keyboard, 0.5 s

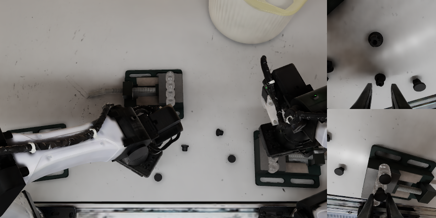R 243 797 193, 1 100 -1, 98 0 22, 17. L -65 845 172, 0 100 1, 86 0 -51, 27. Camera 878, -1 94 33, 100 1 0

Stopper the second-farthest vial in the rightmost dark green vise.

R> d1 f7 s2 k2 l1 x17 L> d1 f3 s1
